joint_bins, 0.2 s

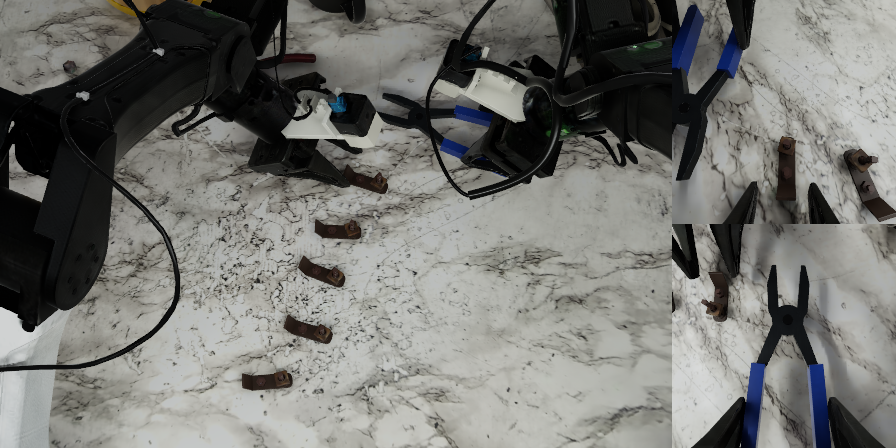R joints 13 112 75 -32 -28 -51, 398 -128 52, 18 53 -83, 94 -34 -1, 58. L joints -22 133 98 -48 48 84, 376 15 30, -21 -71 -67, -95 32 -4, 35. Camera -1 9 858, 35 2 -94, 1 -100 -1

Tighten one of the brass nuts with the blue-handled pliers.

143 93 79 158 145 164 152 128 129 128 128 128 128 100
